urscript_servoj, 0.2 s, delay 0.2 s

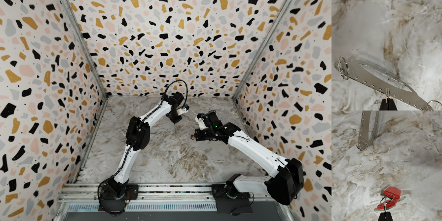R joints 32 73 59 -44 -4 22, 265 -124 164, 40 33 -85, 25 -94 -25, 2. L joints -37 134 126 -66 6 21, 408 -17 110, 16 -25 -96, -85 -53 -1, 3. Camera -144 77 874, 64 -3 -76, -1 -100 3
servoj([0.5521, 1.2755, 1.0227, -0.7736, -0.0770, 0.3845]) # right
rq_move(251) # right
servoj([-0.6427, 2.3315, 2.1927, -1.1555, 0.0978, 0.3689]) # left
rq_move(248) # left

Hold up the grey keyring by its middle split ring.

servoj([0.5521, 1.2755, 1.0223, -0.7730, -0.0779, 0.3826]) # right
rq_move(255) # right
servoj([-0.5819, 2.0987, 1.8455, -0.9232, 0.3984, 0.3369]) # left
rq_move(255) # left
